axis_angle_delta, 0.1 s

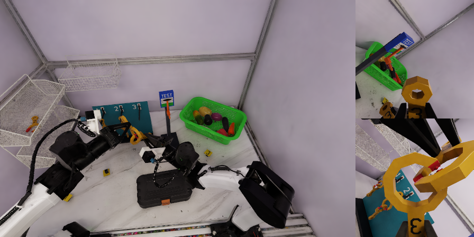R 291 30 293, 61 77 18, 36 -48 80, 16. L 285 92 375, 72 -70 0, -41 -42 81, 15. Camera -126 -65 822, 69 -5 -72, -8 -100 -1

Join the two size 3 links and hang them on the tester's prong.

right position: 0.0 0.0 -0.3; rotation: -0.67 0.74 -0.03 0.6; gripper: 0.0
left position: 0.1 0.1 0.0; rotation: 0.08 -0.70 0.71 0.7; gripper: 0.0
